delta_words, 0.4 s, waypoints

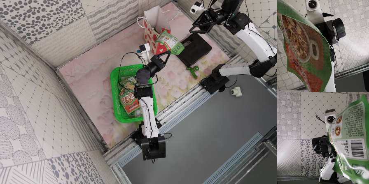R 265 590 509, -90 4 -42, 2 100 4, 40. L 143 627 391, 73 -19 66, 1 -96 -29, 1. Camera 1033, 1 95 31, 100 -1 0

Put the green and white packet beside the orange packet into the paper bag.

R left 24 down 22 near 29 tipnear 9 ccw 3 tipleft 7 L right 17 up 14 near 37 tipaway 10 cw 1 tipright 16 close 1
